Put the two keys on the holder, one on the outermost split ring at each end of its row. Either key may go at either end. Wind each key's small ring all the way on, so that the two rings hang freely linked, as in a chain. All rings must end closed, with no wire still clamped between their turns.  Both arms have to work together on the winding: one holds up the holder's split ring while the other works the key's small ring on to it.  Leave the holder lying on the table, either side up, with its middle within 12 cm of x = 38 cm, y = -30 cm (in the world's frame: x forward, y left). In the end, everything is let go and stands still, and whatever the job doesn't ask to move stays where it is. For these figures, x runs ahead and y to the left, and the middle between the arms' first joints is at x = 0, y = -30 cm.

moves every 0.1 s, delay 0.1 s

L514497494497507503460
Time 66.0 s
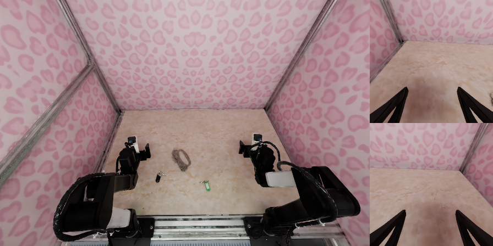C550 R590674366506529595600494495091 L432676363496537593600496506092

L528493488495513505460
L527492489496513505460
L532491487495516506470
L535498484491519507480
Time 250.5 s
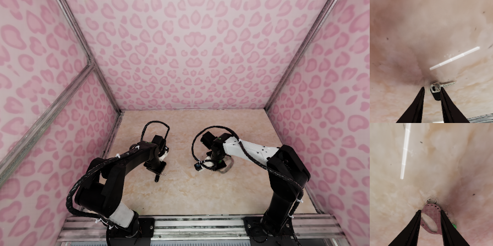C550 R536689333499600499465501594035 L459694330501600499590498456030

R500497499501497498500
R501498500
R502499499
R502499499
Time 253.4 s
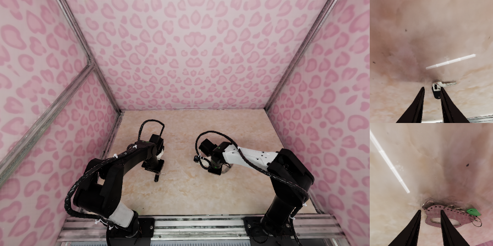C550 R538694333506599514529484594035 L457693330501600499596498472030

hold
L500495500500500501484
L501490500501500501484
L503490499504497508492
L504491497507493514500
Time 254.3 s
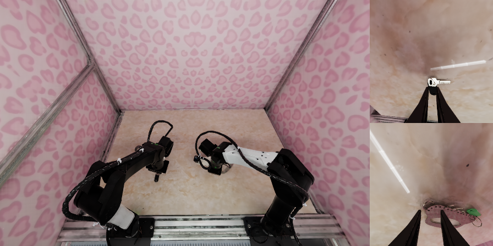C550 R538694333506599514529484594035 L461690329482598509596519480015

L496503499513483525500
L494505498513483526500
L494505498512484526500
L494504497513485526500
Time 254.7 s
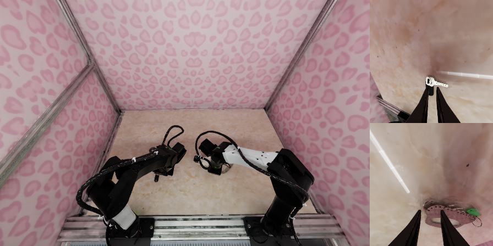C550 R538694333506599514529484594035 L463691329460590516591541496015

L492502498510488521500
L489499497507492515500
L487497497504495510500
L488498497502497508500
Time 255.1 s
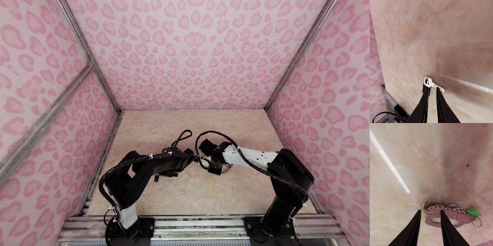C550 R538694333506599514529484594035 L464692329448583519585552509015

L490499497500499507500
L491500497499500507500
L493501497499501506500
L495501497499501504500
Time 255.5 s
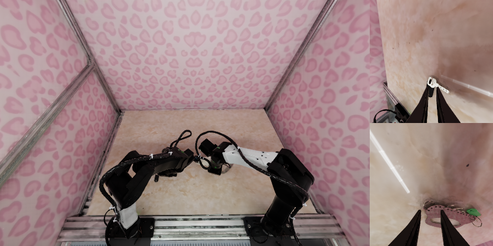C550 R538694333506599514529484594035 L462692328444581519583555510015

L497501498
L498501498
L499501498
L499501498
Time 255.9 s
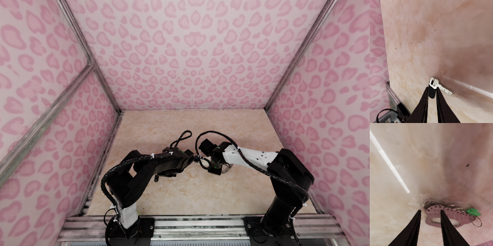C550 R538694333506599514529484594035 L461692328442579519582557510015

L499502498
L500502498
L500502498
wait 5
L500503499
L500506498
L500505498
L500506501
L500506503
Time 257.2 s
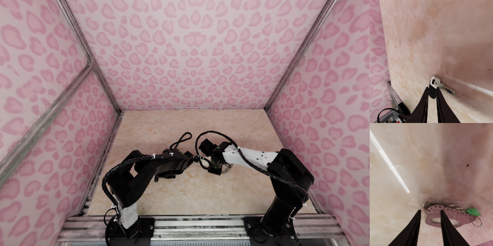C550 R538694333506599514529484594035 L460693327441579518581558509015

L500506504
L499506505
L500504505
L500503504
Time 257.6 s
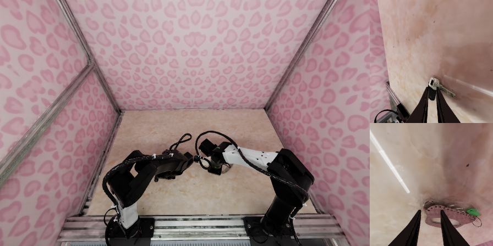C550 R538694333506599514529484594035 L460695327442579518581558509015

L501501504
L501501504
L501501504
L500501504
L500501504
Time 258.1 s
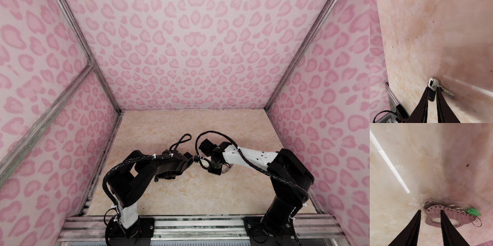C550 R538694333506599514529484594035 L460695327442579519581557509015

L500500503
L501500503
L501500502
L502500502
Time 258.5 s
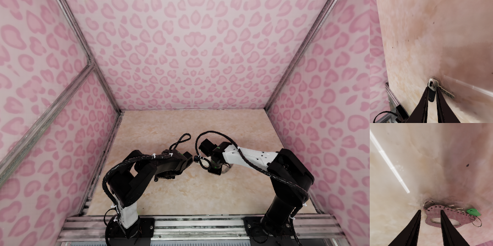C550 R538694333506599514529484594035 L460695327442579519581557509015

L502500502
L502500502
L502500502
hold
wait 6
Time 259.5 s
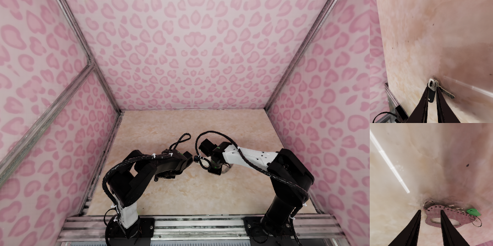C550 R538694333506599514529484594035 L460695328443580519582557509015

hold
hold
L499500498499500500495
L499500498499500500495
L499500498499500500493
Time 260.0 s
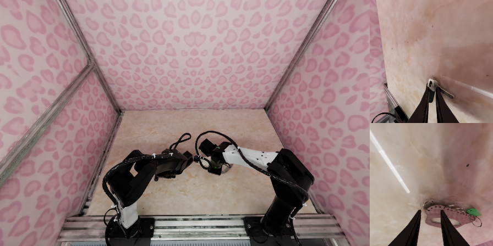C550 R538694333506599514529484594035 L460695328443580520582556510009

L498500497499500501495
L498500497
L498500497
L498499497
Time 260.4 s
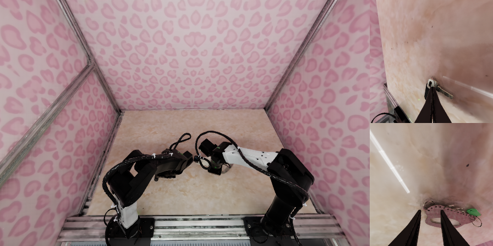C550 R538694333506599514529484594035 L460695328443580520582556510000

L498500497
L498500497
L498500498
L498500498
L499500498
L499500498
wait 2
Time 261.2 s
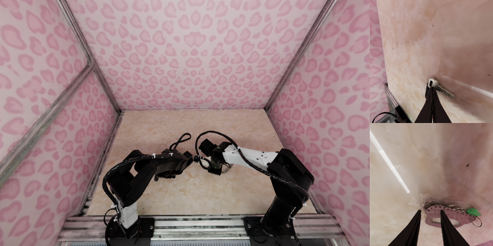C550 R538694333506599514529484594035 L460695328443580519582557509000

hold
L502497499500499500530
L505493498500499500530
L504492500497501492517
L505494503495503483500
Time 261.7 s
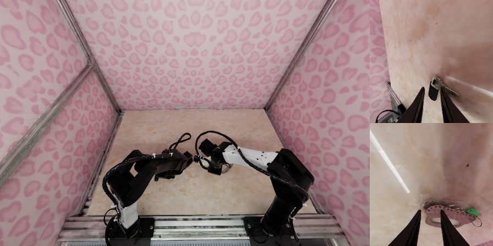C550 R538694333506599514529484594035 L459694327441579518581558508030

L504493505493506477500
L503493508493507474500
L507496510493510473500
L510500510493511472500
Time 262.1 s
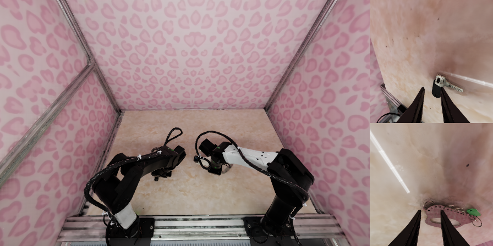C550 R538694333506599514529484594035 L457692327458590510591542503030

L510502510493512471500
L511501511494512471500
L512501512495512470500
L513501513496513470500
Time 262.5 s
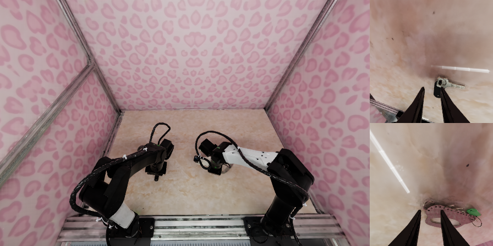C550 R538694333506599514529484594035 L455694327481598500598519496030

L514499512499511477500
L515496511502509484500
L515495510504508490500
L513495511505506492500
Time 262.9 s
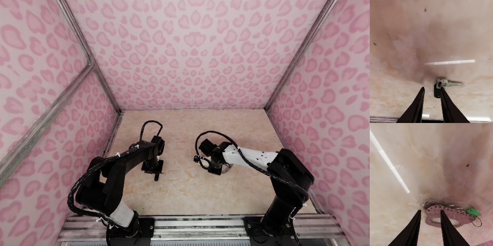C550 R538694333506599514529484594035 L455695327496600495599503490030

L510495512506504494500
L509495512506503495500
L507495511506502496500
L505495509505501497500
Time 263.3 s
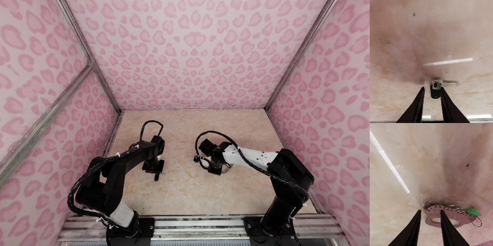C550 R538694333506599514529484594035 L457695329499600496599500487030

L503496507504500498500
L501497504
L500499502
hold
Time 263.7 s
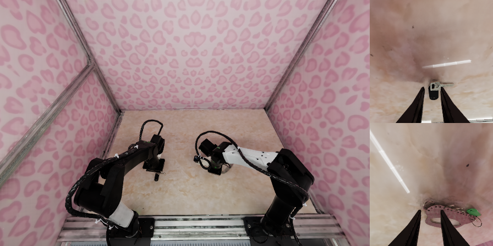C550 R538694333506599514529484594035 L458694330501600500599499486030

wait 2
R500503500 L499503499
R500506500 L499506500
R500508500 L499508499
R501510500 L499510498
R502511498 L499510496
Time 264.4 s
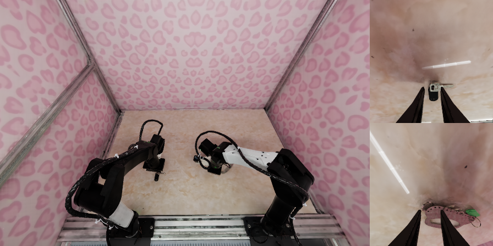C550 R538694334505599516529483594035 L458694331502600501599498486030

R503511497 L499509496
R503510497 L498508496
R503509497 L498507496
R504508499 L496507496497500501500
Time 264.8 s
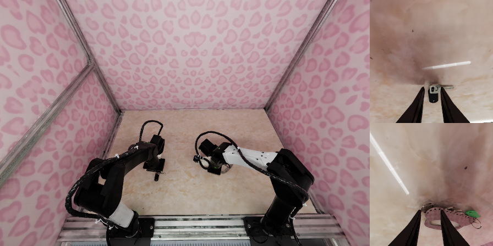C550 R538694334505599516529483594035 L458695331502600502599498486030

R505508501 L495506495497500501500
R505507502 L495505496497500501500
R504505503 L494505496497500501500
R503503503 L494504496497500501500
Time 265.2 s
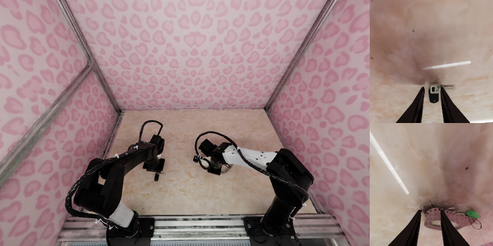C550 R538695334505599516528483595035 L458695331502600502599498486030

R504502505 L494503496
R504500506 L494502496
R503499507 L494501497
R502498508 L495500496
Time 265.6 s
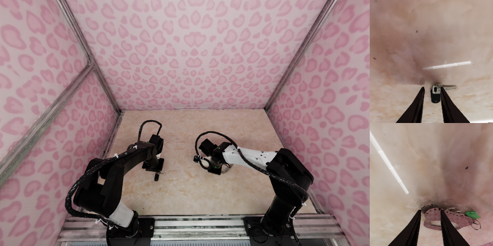C550 R538694335505599516528483595035 L457695332502600502599498486030

R502499507 L495500496
R503500506 L496500496
R503501504 L497500497
R503502503 L497500497
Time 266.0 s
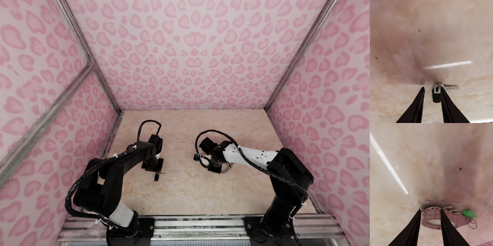C550 R538693336505599516528483595035 L456695331502600501599498486030

R502502503 L497500497
R502502503 L498499498
R501502503
hold
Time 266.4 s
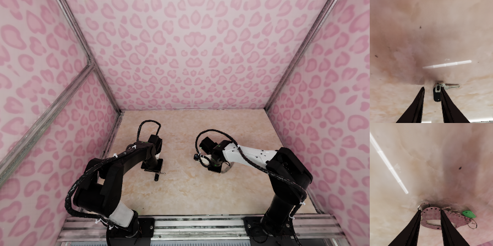C550 R539694337506599515528484594035 L455695330501600499599499486030

hold
hold
L500499502
hold
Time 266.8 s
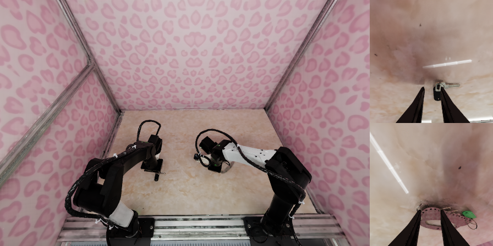C550 R539694337506599515528484594035 L455694330501600499599499486030

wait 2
R500498496506502499500 L503500500
R499496493511505497500 L505499500
R500497491516507495500 L507499500
R500495489518508495500 L507500499
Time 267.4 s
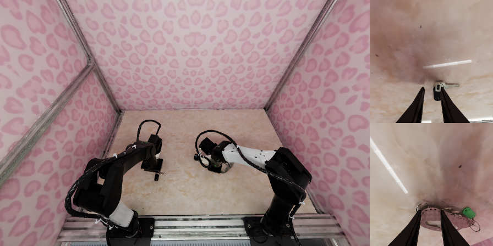C550 R538694335509597520529478593035 L456694331501600500599499486030

R502496493516508496500 L507501498
R504499497511507498500 L505504498
R505502500508506499500 L503507499
R505503500506505500500 L502508499
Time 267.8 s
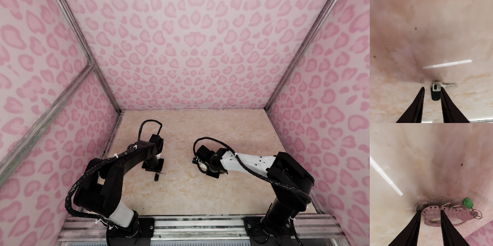C550 R538694334514595529532468589035 L457694331502600500599499485030

R504504499504503500500 L502509499
R503504498503502499500 L502509498
R503504497503502499500 L502508497
R503504497503502499500 L502508497
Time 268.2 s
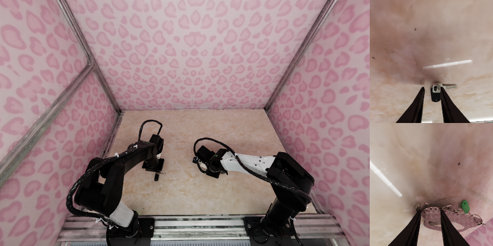C550 R538694334514594531533466588035 L457695331502600500599498485030

R503504497502502499500 L501507496
R503504497 L501507496
R503504496 L501507495
R503504496 L501507495
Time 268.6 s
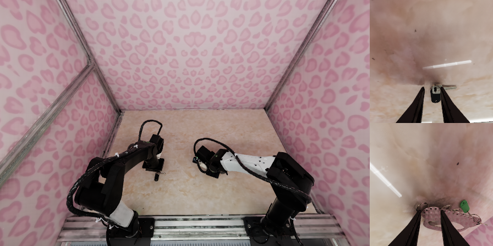C550 R538694334515593532534465587035 L457695331502600500599498486030

R503504496 L501505496
R503504496 L500502498
R503504496 L500502499
R503504496 L500502499
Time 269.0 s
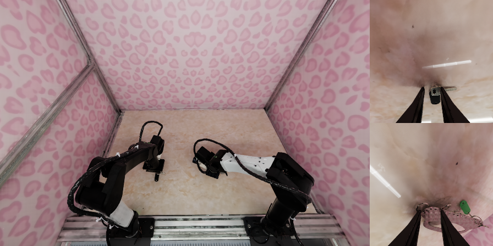C550 R538694335515593533534463587035 L457696330501600500599499487030

R503504496 L500502499
R503504496 L500502499
R503501496 L500501499
R503498496
R503495496 L499499499
